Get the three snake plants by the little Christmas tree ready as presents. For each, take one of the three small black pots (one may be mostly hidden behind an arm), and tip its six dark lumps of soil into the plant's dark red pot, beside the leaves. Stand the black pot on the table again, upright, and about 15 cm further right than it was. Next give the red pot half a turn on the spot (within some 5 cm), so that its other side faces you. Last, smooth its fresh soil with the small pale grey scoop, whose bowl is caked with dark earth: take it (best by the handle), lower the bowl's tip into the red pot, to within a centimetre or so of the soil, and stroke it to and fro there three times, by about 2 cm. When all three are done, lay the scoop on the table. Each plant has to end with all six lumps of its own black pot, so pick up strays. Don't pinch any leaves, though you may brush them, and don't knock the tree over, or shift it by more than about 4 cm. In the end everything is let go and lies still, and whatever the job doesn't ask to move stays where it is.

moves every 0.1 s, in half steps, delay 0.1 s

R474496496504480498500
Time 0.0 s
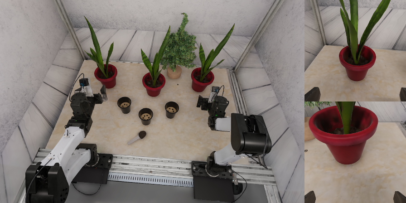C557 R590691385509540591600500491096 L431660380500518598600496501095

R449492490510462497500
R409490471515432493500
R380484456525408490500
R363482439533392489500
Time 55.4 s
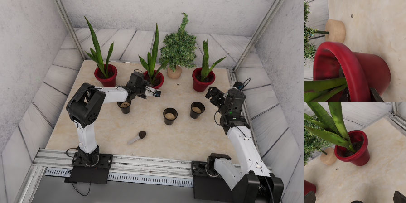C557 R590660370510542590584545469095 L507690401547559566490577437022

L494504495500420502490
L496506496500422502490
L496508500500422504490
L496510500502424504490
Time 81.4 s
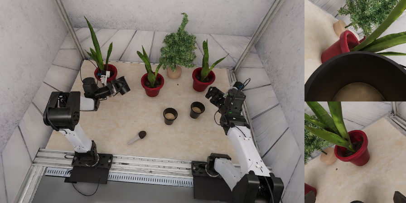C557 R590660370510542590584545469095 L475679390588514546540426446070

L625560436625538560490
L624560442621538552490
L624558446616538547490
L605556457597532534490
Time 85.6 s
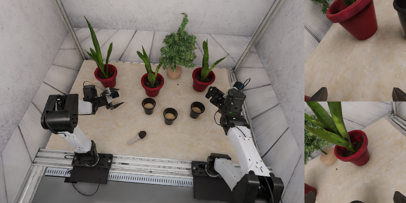C557 R590660370510542590584545469095 L451691392566545561528560425056

L362460557532502594500
L370462555523504588500
L378464550517506583500
L409470541511506561500
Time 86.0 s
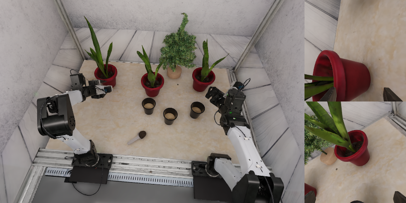C557 R590660370510542590584545469095 L431683404543557570499578437055

L437478535507506542500
L467492515500504522500
L484494505499502510500
L492490501
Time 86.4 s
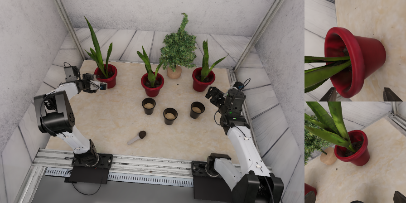C557 R590660370510542590584545469095 L425683407537562570487578438055

L492488503
L494486502
L494486502
L496486504
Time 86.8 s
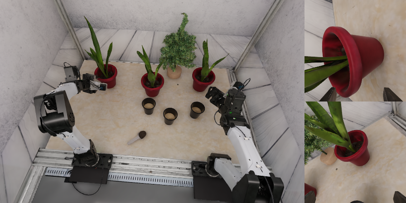C557 R590660370510542590584545469095 L425683407537562569487577438055

L496488504
L500492502
L500496500
hold
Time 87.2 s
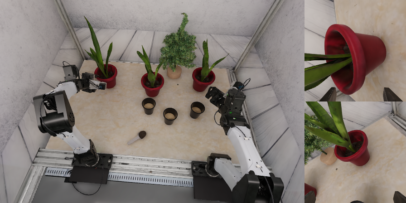C557 R590660370510542590584545469095 L424682407536562570487577438055

hold
hold
L502496500
L502496500
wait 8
L501500508
L501502518504498502500
L507516534
L514532545
L518548551
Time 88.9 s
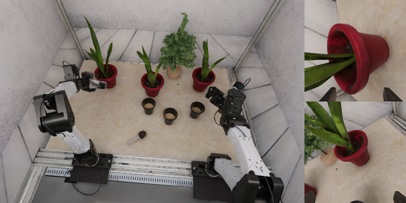C557 R590660370510542590584545469095 L426683411537560570487579440055

L520556549
L513546539498496502500
L508536529498496502500
L500522522
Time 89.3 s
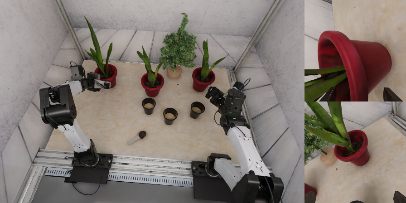C557 R590660370510542590584545469095 L429689415538561569486578439055

L499516516
L497514512500496502460
L497516510498496502460
L499518508498496502472
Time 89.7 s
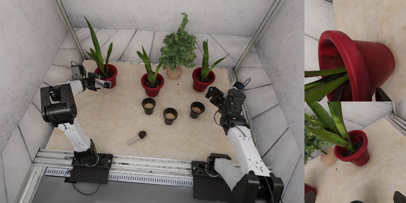C557 R590660370510542590584545469095 L429689415538561570487578439022

L499518508498496502487
L499516508498496502487
L498516506496496502487
L493514507498484502490
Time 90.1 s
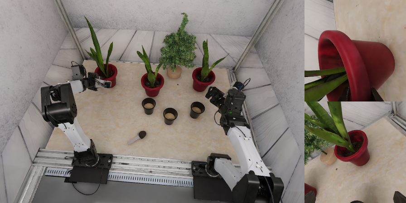C557 R590660370510542590584545469095 L429689416538560570487579440022

L487510511498472504490
L489508507498454504490
L488506501500438502490
L493506489498426502490
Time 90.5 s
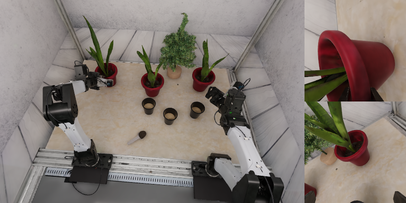C557 R590660370510542590584545469095 L431689418524560576497579439022

L494506480496420502490
L498508476496418502490
L496508474496418500490
L494512472494418500490
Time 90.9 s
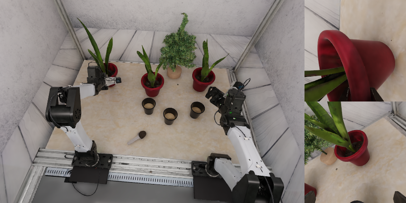C557 R590660370510542590584545469095 L436689418501561579514579440022

L494512470494418502490
L496514474492420503490
L496516478492420505490
L494516478492422505490
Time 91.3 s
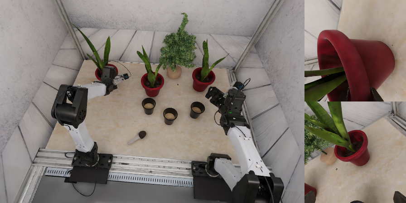C557 R590660370510542590584545469095 L442689418471561574534578448022

L490518475491422507490
L486516471491422507490
L485516467489422509490
L483514467489424509490
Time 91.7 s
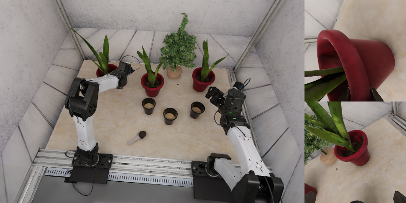C557 R590660370510542590584545469095 L446689421449561560549578462022

L483510467489428509490
L486508473491438509490
L488506477493446507490
L493506485496462504490
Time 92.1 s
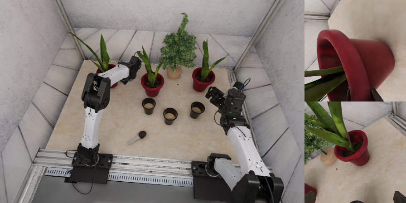C557 R590660370510542590584545469095 L448689424434561544558578477022

L500504494500474502490
L497504488500484502490
L497504488500490502490
L499504486500494502490
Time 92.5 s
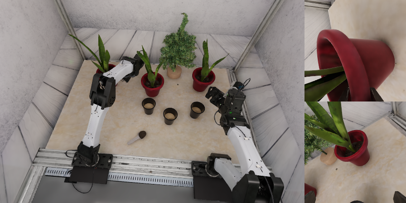C557 R590660370510542590584545469095 L448689425431561539559578482022

L499504488
L499504490
L499504490
L499504490500496502533
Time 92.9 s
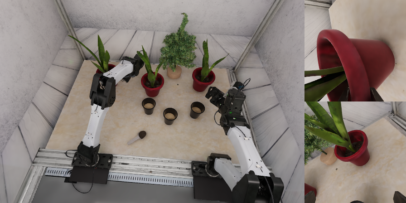C557 R590660370510542590584545469095 L448689425431561539560579483022

L499506492498498502533
L499506492496500502523
L494506495494502504500
L490504497494502504500
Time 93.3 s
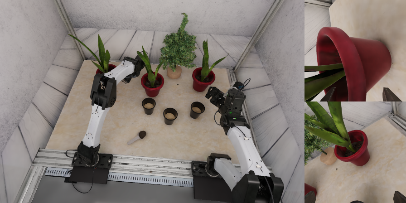C557 R590660370510542590584545469095 L449689424431561539561578486054

L490504497494502504500
L492502499494502504500
L494500500
L496500500
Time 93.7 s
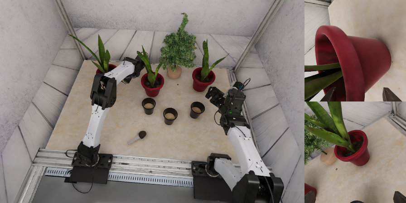C557 R590660370510542590584545469095 L449690423431561539560578484054

L496498500
L496498500
L496498502
L496498502
